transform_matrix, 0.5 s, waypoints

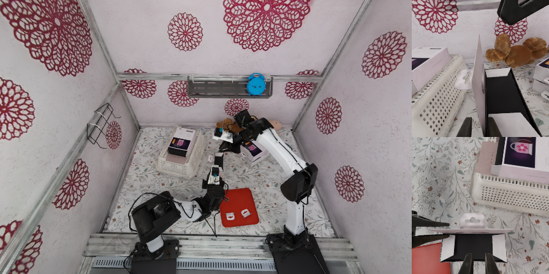R 372 -17 260, 7 66 -75, 99 -12 -1, 11. L 306 30 170, 99 -9 -11, -9 -99 -8, 16. Camera -119 87 937, 65 -3 -76, -5 -100 0
right matrix: 0.097 0.993 0.072 0.372 0.743 -0.121 0.658 -0.017 0.662 -0.010 -0.749 0.260; gripper: 0.011
left matrix: 0.098 -0.095 0.991 0.306 -0.086 -0.993 -0.086 0.030 0.991 -0.077 -0.106 0.170; gripper: 0.016

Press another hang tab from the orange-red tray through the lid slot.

right matrix: 0.098 0.992 0.073 0.372 0.742 -0.122 0.659 -0.017 0.663 -0.010 -0.749 0.261; gripper: 0.012
left matrix: 0.077 -0.088 0.993 0.308 -0.037 -0.996 -0.086 0.029 0.996 -0.031 -0.080 0.182
